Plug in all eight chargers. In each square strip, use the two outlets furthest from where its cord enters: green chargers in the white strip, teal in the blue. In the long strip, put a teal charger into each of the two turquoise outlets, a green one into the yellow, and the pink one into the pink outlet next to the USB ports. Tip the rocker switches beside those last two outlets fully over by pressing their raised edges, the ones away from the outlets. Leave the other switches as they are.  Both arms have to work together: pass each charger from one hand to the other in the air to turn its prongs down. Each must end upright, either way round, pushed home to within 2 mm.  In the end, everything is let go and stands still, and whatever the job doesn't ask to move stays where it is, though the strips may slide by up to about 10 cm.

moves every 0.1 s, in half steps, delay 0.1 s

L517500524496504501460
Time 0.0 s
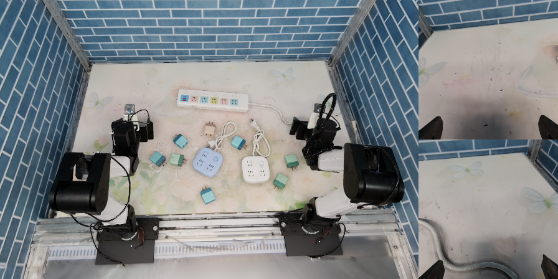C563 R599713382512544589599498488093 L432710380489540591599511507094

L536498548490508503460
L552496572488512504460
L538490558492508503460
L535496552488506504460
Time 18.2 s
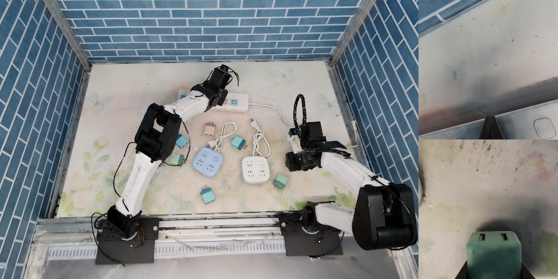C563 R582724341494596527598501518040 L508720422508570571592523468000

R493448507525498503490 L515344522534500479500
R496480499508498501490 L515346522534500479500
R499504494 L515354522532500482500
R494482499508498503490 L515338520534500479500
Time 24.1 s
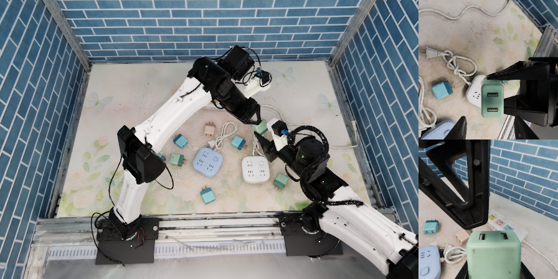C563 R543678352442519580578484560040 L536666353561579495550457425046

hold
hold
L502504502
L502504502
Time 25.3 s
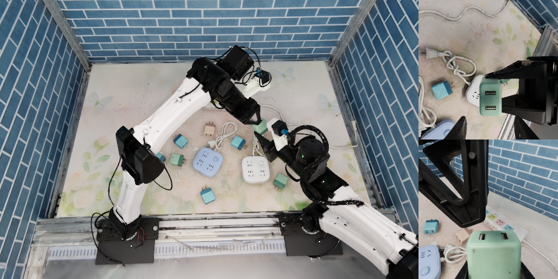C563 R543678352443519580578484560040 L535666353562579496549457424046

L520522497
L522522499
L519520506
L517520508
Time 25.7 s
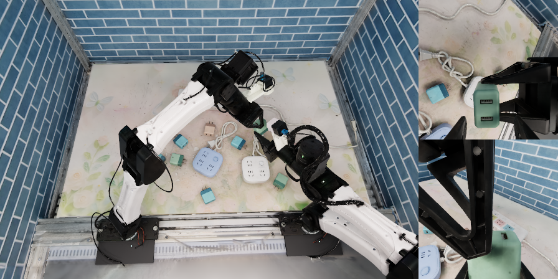C563 R543678352443519580578484560040 L538669352562579494548457424046

L515520508
L513520508
L513522506
L513526508500494502500
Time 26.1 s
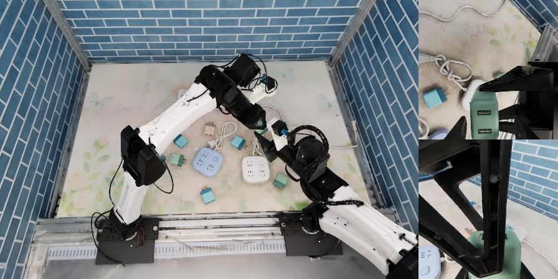C563 R543678352443519580578484560040 L541671352562578495547457423046

L511524507501494504500
L509520509
L507510509
L505512509
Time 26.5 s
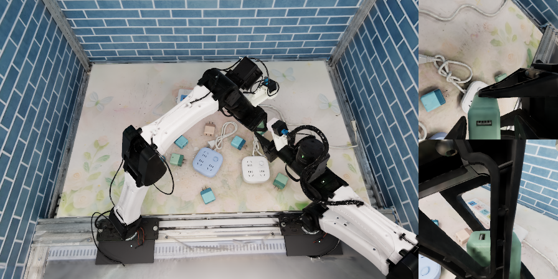C563 R543678352443519580578484560040 L542673351562578495548457423046

L503512508
L503512508
L501512508
L501512508
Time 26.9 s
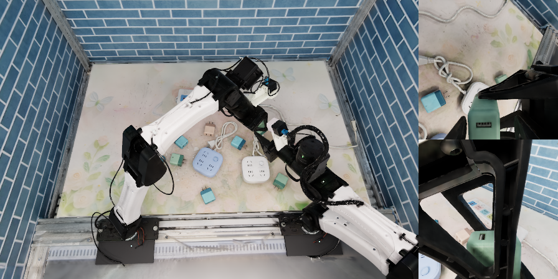C563 R543678352443519580578484560040 L542673352562578496548457423046

L501512506
L503510506
L503510504
L502510502
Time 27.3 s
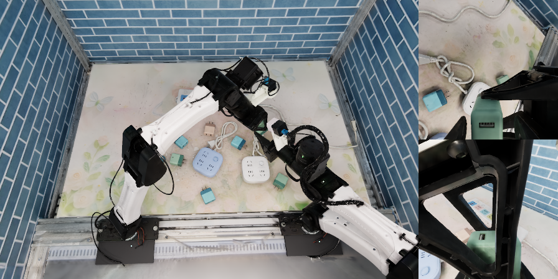C563 R543678352443519580578484560040 L542673352562579497550458424046

L502508502
L502506502
L502504502
hold
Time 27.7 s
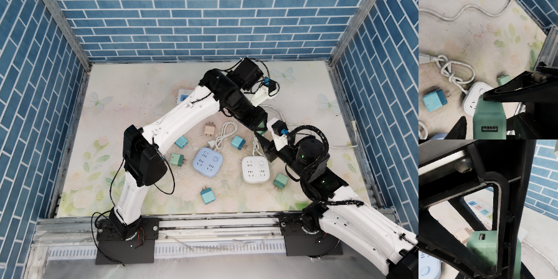C563 R543678352443519580578484560040 L542674352561579497550458425046

hold
L500494500
L500494500
L500496500
L500496500
L500496498
hold
L500498498500500498460
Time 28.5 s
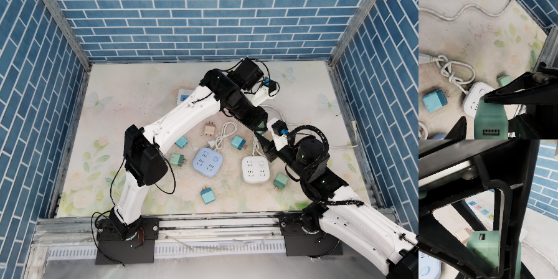C563 R543678352443519580578484560040 L542675353561579497550458425046

L500498498500500498460
L500498498500500498474
L500498498500502498475
L500498498500502498475
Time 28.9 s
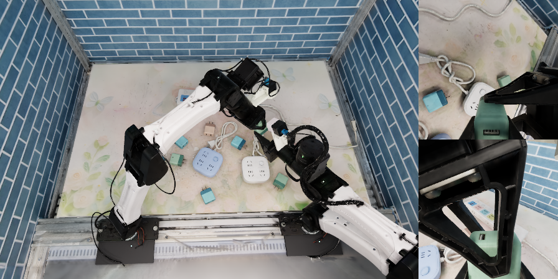C563 R543678352443519580578484560040 L542675353561579497550458425026

L500498498500502498475
R500500500500500500521
R500500500500500500521
R500498500500500502519
L498494498
L498492498
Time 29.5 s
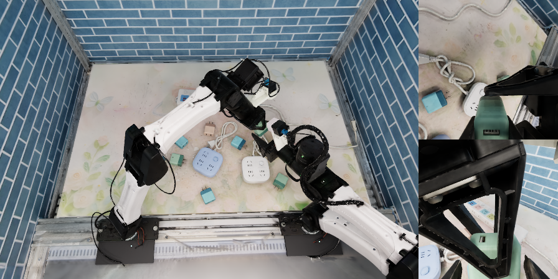C563 R543678352443519580578484560060 L543675353561579496550458425026

L498494498
R514498484 L492486503
R528494468 L487482508500498500490
R538498455496502499500 L478484503502502502490
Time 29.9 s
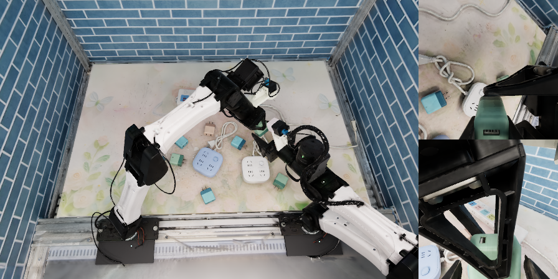C563 R544677351442518580578484560060 L543675352561579496549457424026

R542512452487504496500 L469488498504504503490
R546540468468508486488 L454504490509510509490
R553554485453512480488 L443518477514514512490
R560558494443516479493 L443534467518522516490
